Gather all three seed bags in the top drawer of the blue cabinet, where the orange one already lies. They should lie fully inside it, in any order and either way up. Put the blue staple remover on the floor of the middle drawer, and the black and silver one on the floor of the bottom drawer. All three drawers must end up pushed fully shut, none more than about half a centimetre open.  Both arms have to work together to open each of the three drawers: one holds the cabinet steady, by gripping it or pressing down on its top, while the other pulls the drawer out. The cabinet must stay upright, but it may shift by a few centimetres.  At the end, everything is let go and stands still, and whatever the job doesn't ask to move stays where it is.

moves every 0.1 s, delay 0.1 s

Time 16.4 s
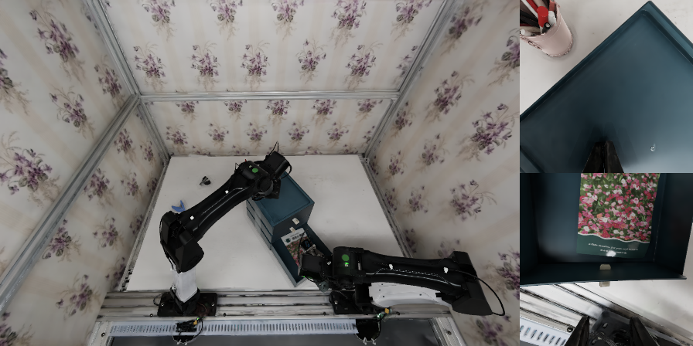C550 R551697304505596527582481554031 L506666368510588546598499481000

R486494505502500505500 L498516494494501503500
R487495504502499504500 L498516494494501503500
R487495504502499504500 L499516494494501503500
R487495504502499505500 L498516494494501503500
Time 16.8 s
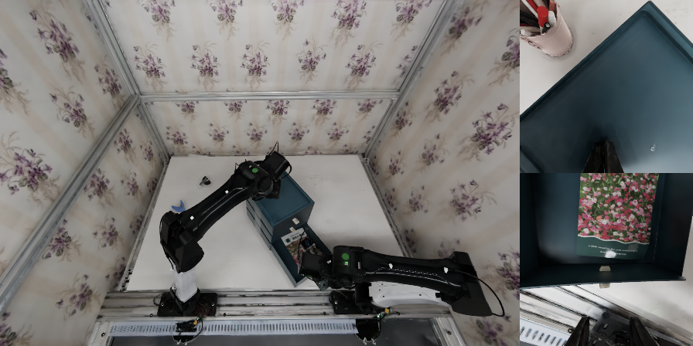C550 R550696305504596527582481554031 L506666368510588546598499481000

R489495504502499504500 L498516494494501503500
R493497503501500503500 L498516494494501503500
R496498502 L498515494494501503500
L498516494494501503500
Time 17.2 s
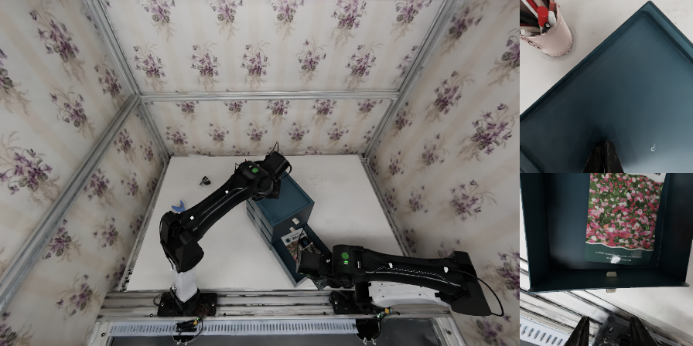C550 R547695305501596528583484554031 L506666368510588546598499481000

L498516494494501503500
L499516494494501503500
L499516494494501503500
L498516494494501503500
R488499503500496506500 L498501494494501503500
R474498505500493512500 L498486494494501503500
R473499504500493512500 L498483494495501503500
R469498505500492516500 L497470493497501501500
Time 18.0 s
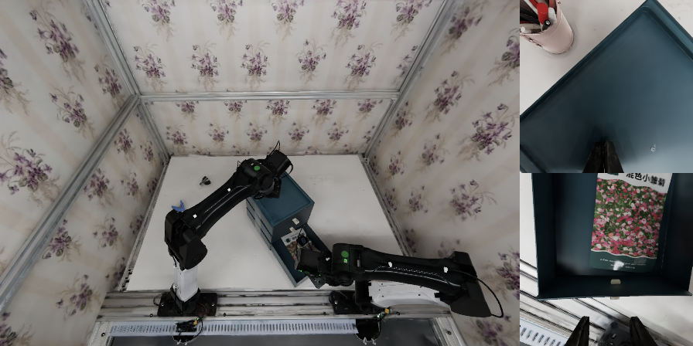C550 R544695307496596529582487556031 L506667368507590543598501481000

R468498507499491518500 L497455493
R474499506499492516500 L497453496
R472499507499491517500 L484462505502502498514
R469499507500489520500 L469477511501502501507
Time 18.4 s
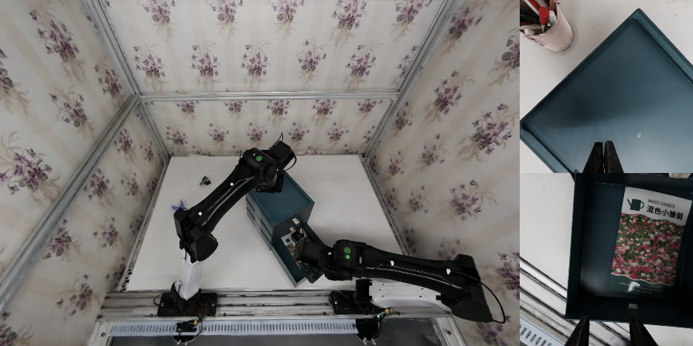C550 R536693310480594529580499560031 L507659368507592539598501480001

R474504510500491520500 L460484521501503501508
R481507510500492519500 L458484528502504501500
R491520508498495507500 L462484528504506500508
R499530506495498497500 L466485526504507500505
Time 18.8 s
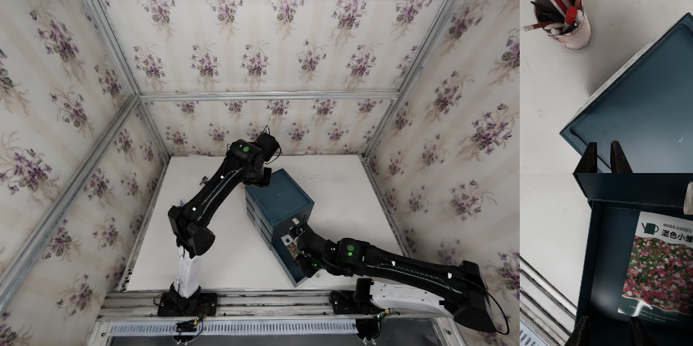C550 R532695315465589528577510563031 L495660373503594534598504481011

R499527502495498494500 L479484519505507499500
R502530500495499493500 L479488520505507499506
R504533498494499493500 L477491522506507499506
R507534496493499491500 L470496526506506499509
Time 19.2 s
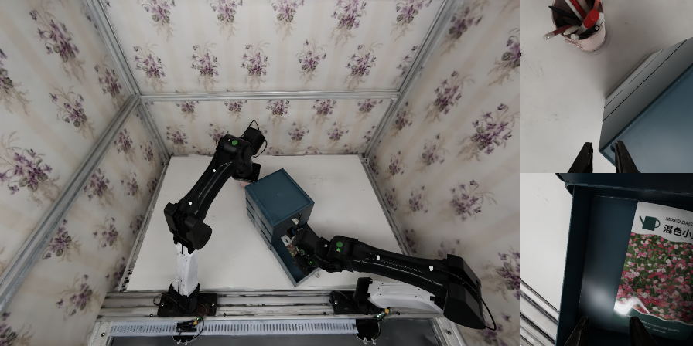C550 R533703317473593525578506563031 L486662379502595531597506476018

R511535493491500488500 L467500529506506500506
R508529491492499490500 L470500530508506500508
R506523492492499491500 L473500531509507499506
R504520494493499493500 L474503531508507499509
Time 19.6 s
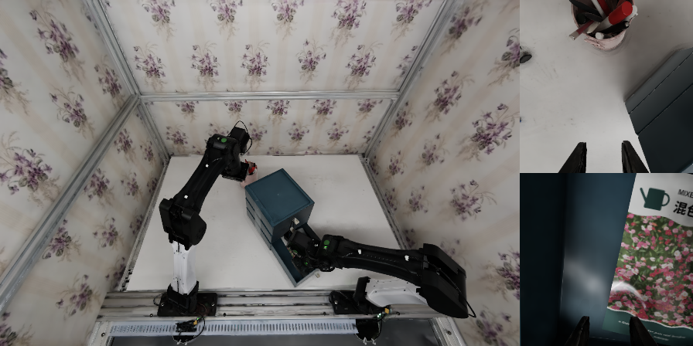C550 R535712317485597518579500562031 L475669385500596527596507473028

R502518494493499493500 L473503532509507499506
R499512496494500496500 L473504534509507500508
R496508497495500498500 L473506533508507501505
R501509494495500497500 L473506534508507501508
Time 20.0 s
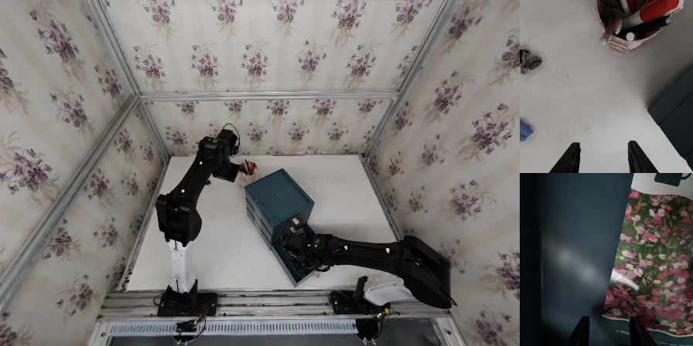C550 R537718316494599513578497562031 L465677391499597526595509470038

R507513491495499496500 L472506534508507501506
R507511491495499497500 L471506533508507501509
R506508491496499498500 L471506534508507501506
R506507492496500498469 L471506533507507501508
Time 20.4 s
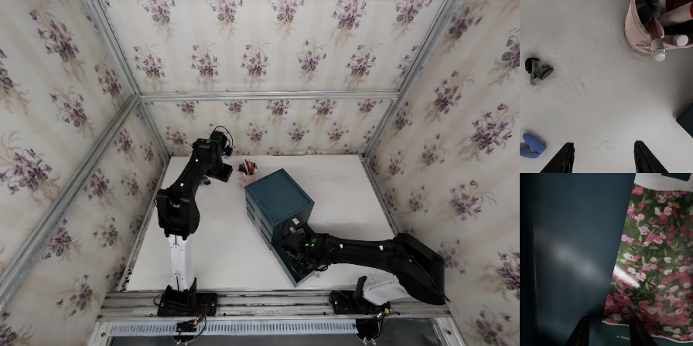C550 R537719316496599512578496562031 L455685398498597524593510465048

R506508492496500498469 L471506534507507501506
R506508491496500498486 L470503535508507501508
R506507491496500498491 L470499537510506501506
R513499490498501496491 L470497538510506502508
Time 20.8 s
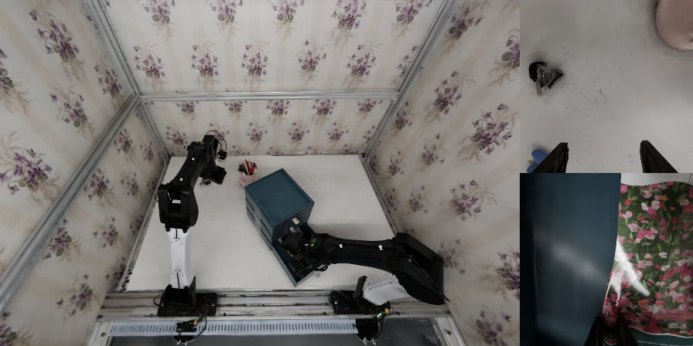C550 R537720316496599512578496562009 L446696404498598519591510461058

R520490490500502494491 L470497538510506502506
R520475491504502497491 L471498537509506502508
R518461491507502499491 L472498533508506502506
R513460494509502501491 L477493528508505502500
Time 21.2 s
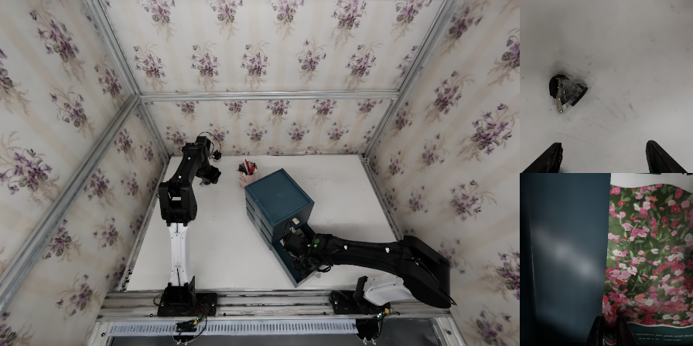C550 R539716314497599512579495562009 L437704412497598519590511457068

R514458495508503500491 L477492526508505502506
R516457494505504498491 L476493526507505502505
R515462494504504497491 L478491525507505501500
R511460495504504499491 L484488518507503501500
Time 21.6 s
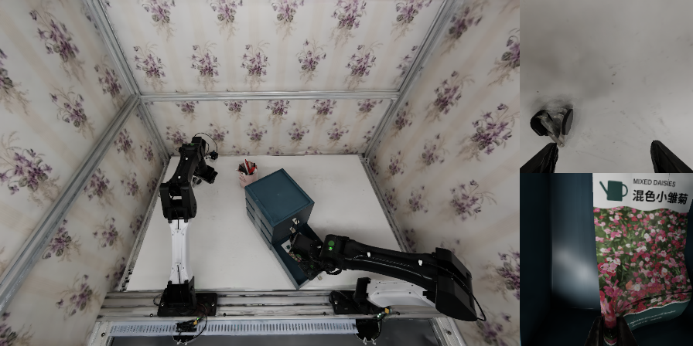C550 R542704312494598518579493560009 L430709418496598520588513454074

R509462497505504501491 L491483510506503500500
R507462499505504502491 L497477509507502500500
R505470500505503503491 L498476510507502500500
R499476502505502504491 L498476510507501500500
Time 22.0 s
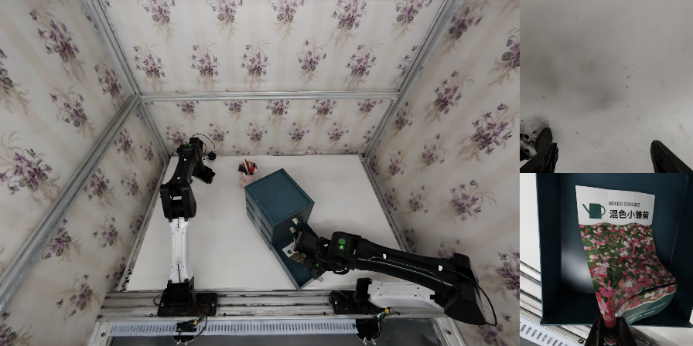C550 R543695311494598521581493559009 L428711419496598519587513453074

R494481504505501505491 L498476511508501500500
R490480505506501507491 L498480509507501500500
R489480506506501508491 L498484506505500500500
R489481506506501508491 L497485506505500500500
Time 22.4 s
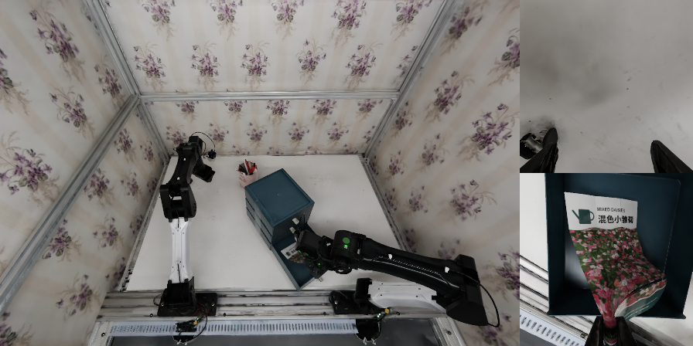C550 R543692311492597522581494558009 L428709420496598521587514452074

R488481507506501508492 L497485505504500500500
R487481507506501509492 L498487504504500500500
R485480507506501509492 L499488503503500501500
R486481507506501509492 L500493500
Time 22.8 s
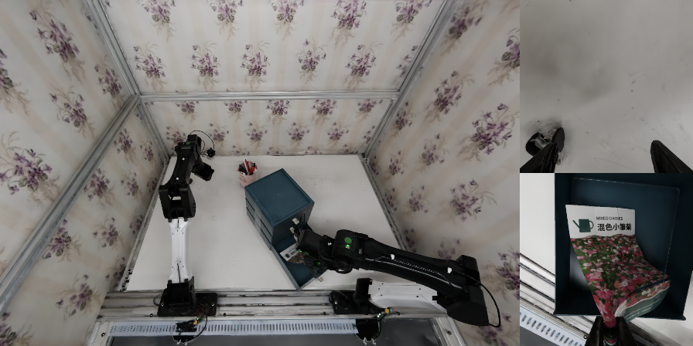C550 R542690311489597523581495558009 L427707421497597524587515452074

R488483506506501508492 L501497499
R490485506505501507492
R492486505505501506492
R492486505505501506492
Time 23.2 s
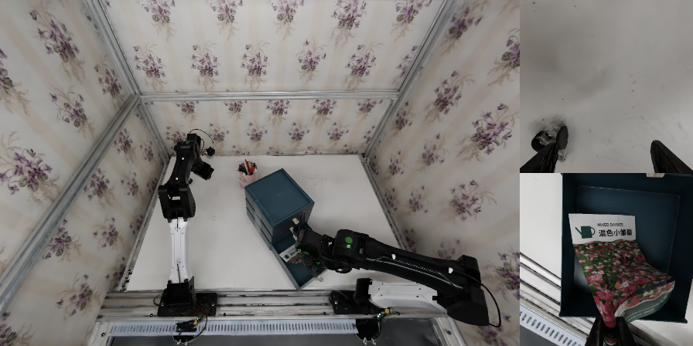C550 R540689312487596524581496559009 L427705422496597526587516453074

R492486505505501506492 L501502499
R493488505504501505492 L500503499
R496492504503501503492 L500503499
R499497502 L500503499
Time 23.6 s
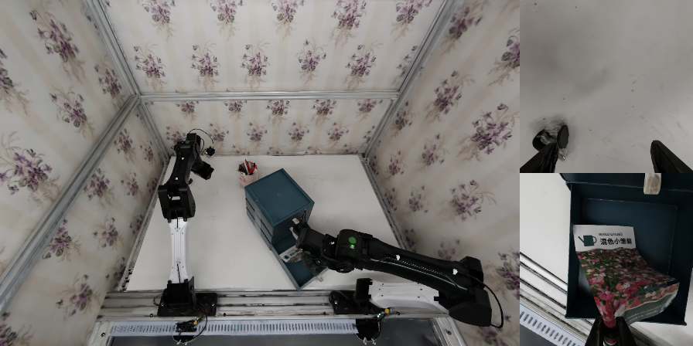C550 R539686313483595527581498558009 L427705422496597526587516453074

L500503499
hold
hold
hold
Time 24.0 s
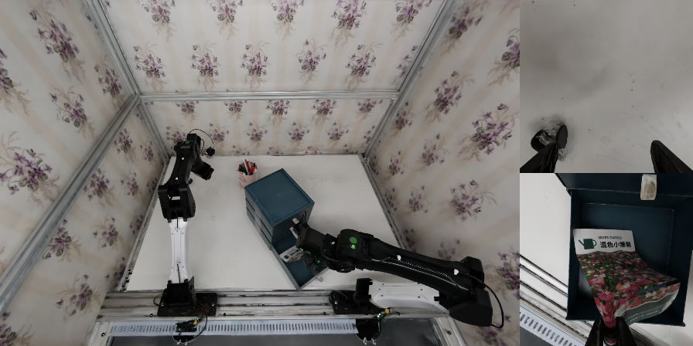C550 R538685313483594528582498558008 L427706421497597525587516452074

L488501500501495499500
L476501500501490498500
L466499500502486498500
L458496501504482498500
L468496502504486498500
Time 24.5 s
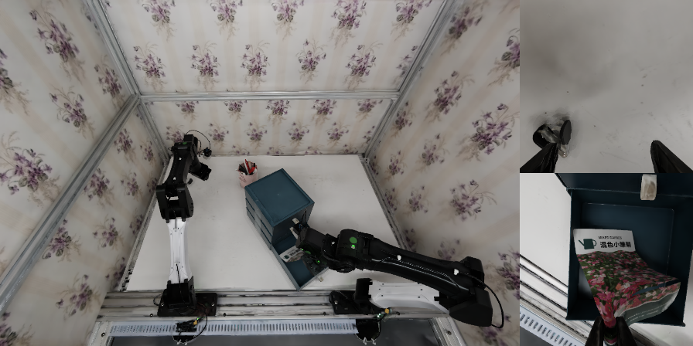C550 R538685313483594528582498558008 L422707421496597525590515458074

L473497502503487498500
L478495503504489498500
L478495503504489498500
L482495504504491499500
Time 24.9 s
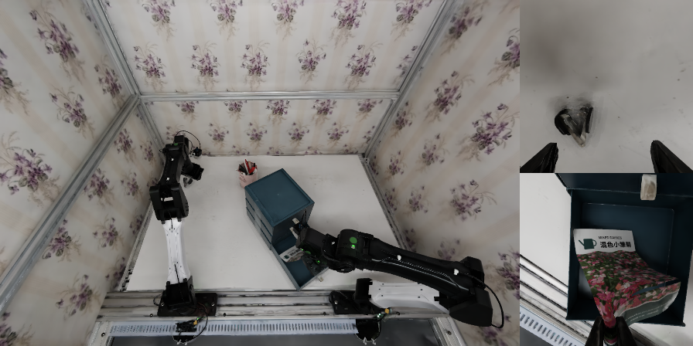C550 R538685313483594528582498558008 L413707420494596526594514469074

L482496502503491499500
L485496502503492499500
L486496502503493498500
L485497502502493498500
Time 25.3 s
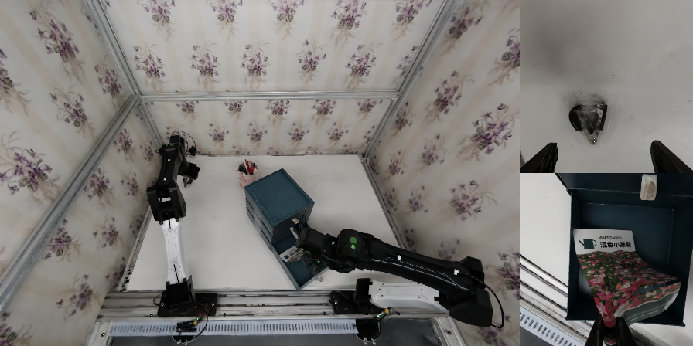C550 R538685313483594528582498558008 L409707421493596527596514476074

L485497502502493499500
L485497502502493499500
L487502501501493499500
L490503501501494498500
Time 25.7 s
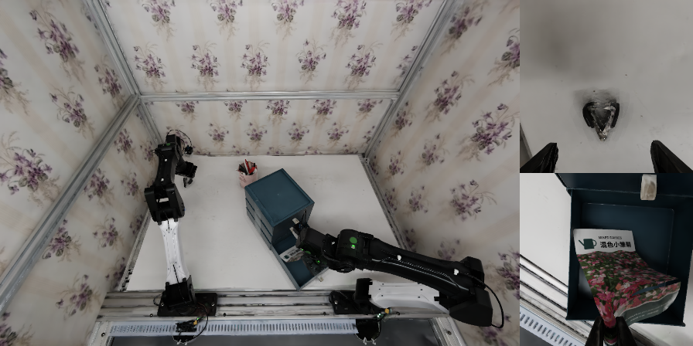C550 R538685313483594528582498558008 L406705421492596528597514480074

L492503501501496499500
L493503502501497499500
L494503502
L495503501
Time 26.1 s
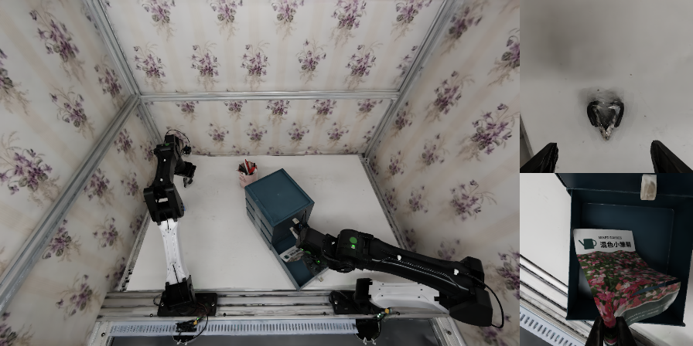C550 R538685313483594528582498558008 L405705421492595529597514483074

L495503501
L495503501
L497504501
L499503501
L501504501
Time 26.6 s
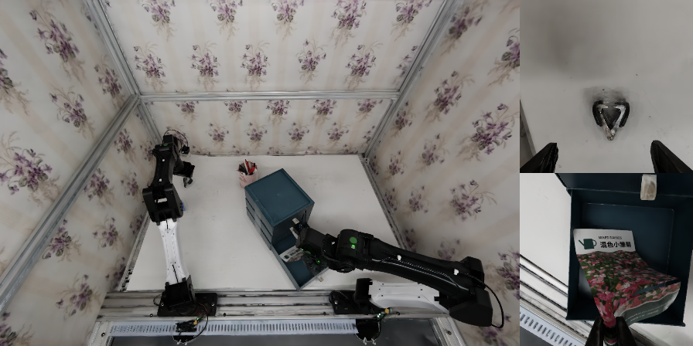C550 R538685313483594528582498558008 L403705421491595529598514485074

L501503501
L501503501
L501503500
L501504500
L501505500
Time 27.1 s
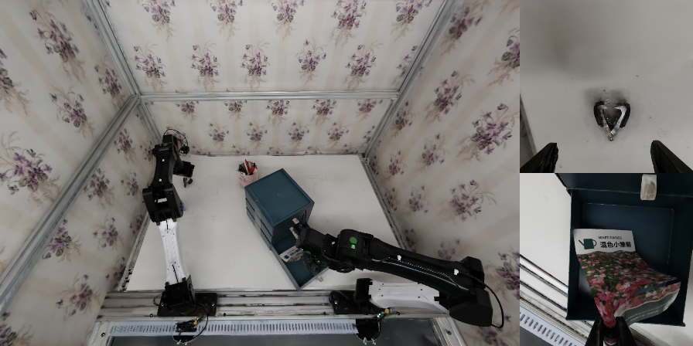C550 R538685313483594528582498558008 L403704421491595530598514485074

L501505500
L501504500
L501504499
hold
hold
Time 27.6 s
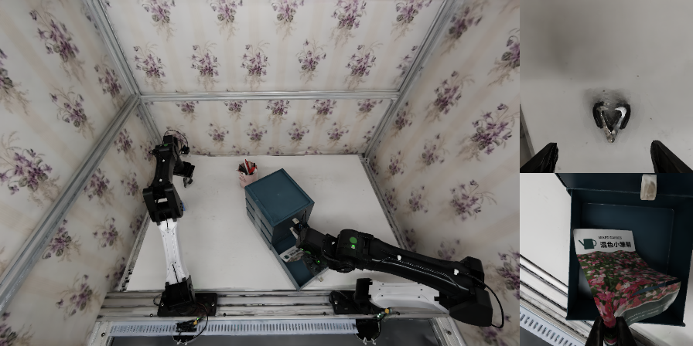C550 R538685313483594528582498558008 L403705421491595529598514485074

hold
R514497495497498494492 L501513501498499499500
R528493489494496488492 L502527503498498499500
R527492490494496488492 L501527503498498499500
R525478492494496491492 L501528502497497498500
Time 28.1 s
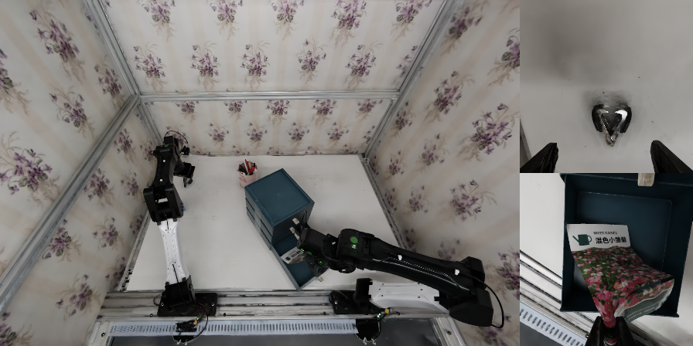C550 R542685311488596525580495559008 L403709421491596528598513486074

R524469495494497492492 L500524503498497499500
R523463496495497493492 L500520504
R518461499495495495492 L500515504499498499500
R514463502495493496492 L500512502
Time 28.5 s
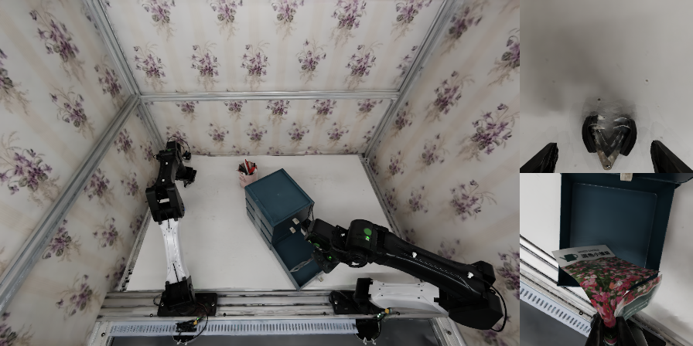C550 R547674311490597522579494561008 L403716422492596525599511488074

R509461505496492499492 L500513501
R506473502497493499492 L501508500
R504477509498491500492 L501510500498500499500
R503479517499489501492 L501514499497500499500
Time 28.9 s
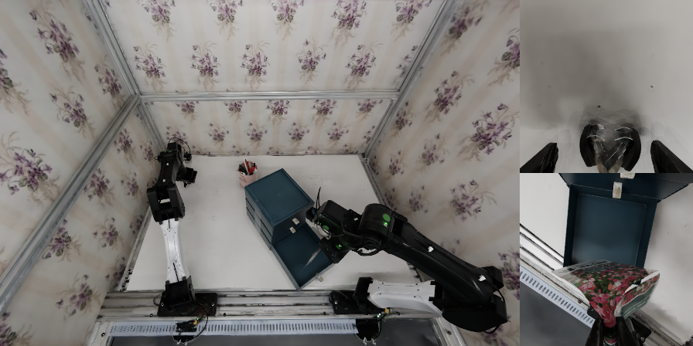C550 R548662313487597521576496565008 L403719422492596525599511488074

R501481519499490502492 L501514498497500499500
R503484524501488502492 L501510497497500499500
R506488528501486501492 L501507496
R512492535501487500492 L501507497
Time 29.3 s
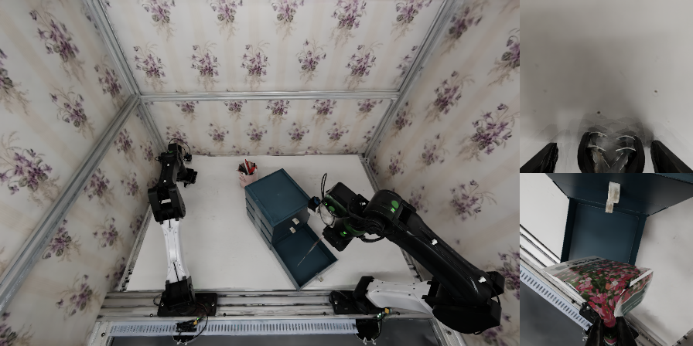C550 R550656320484596521572497569008 L403721423492597525599511488074

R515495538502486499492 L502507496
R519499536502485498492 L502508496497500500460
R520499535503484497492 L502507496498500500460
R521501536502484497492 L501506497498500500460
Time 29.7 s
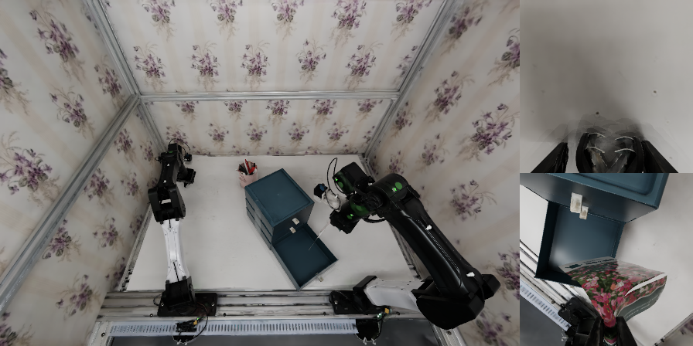C550 R558655332486597521568494573008 L403721423493597524599510488046

R522502537501484496492 L499505497498500500479
R523504537501485496492 L499505497498500501486
R514503526501488498492 L499504497498500501487
R515505525500488498492 L499505497498500501487
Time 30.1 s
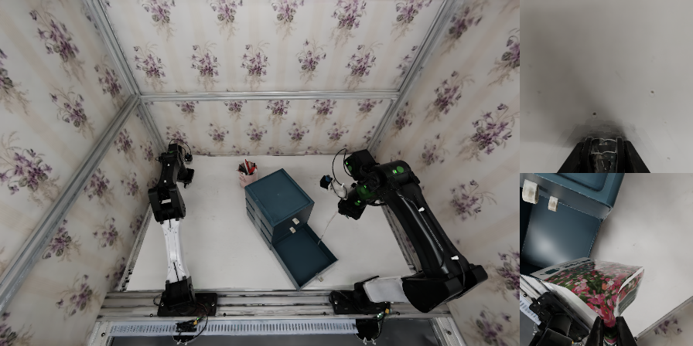C550 R566657342489598519560491579008 L403721423494597524599509488028

R518506527499488498492 L499505497
R524509534498489497492 L499504497
R523512531497490496492 L500489496500500501490
R519511527497489497492 L501475495
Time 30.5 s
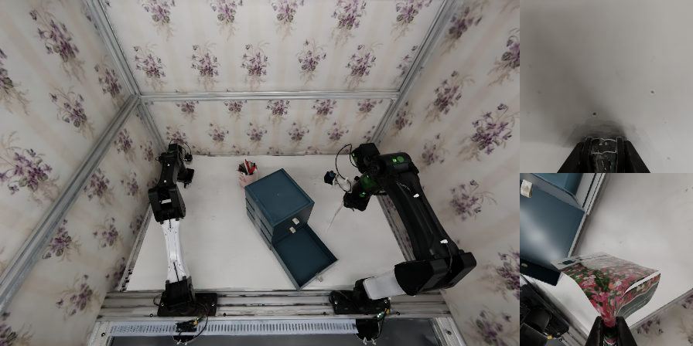C550 R573659350491598516554491584008 L403721423494597524599510488028

R517509523498490497492 L502460494502500501490
R513506517499492498492 L502458494503500501490
R517510519497493498492 L511452489504502500490
R521515523496492497492 L518444483504504499490
